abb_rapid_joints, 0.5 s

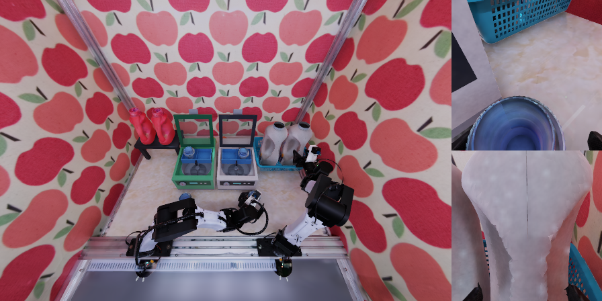R joints -36 105 44 60 -40 1, 439 -490 188, 100 6 -2, 6 -100 -3, 69. L joints -77 127 70 28 -33 -16, 212 -215 56, 69 -60 -41, -66 -75 0, 93. Camera -52 -55 797, 64 0 -77, 0 -100 0
T_ROB_R: MoveAbsJ [-36.3,104.9,44.3,59.6,-39.6,1.4], vmax, fine, tool0;
T_ROB_R: g_MoveTo 69.1;
T_ROB_L: MoveAbsJ [-77.0,127.2,70.2,27.6,-32.9,-16.4], vmax, fine, tool0;
T_ROB_L: g_MoveTo 93.0;

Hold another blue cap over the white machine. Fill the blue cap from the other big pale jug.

T_ROB_R: MoveAbsJ [-35.7,105.1,45.0,60.1,-38.2,1.1], vmax, fine, tool0;
T_ROB_R: g_MoveTo 67.7;
T_ROB_L: MoveAbsJ [-76.3,127.6,70.5,29.2,-33.0,-15.5], vmax, fine, tool0;
T_ROB_L: g_MoveTo 93.9;
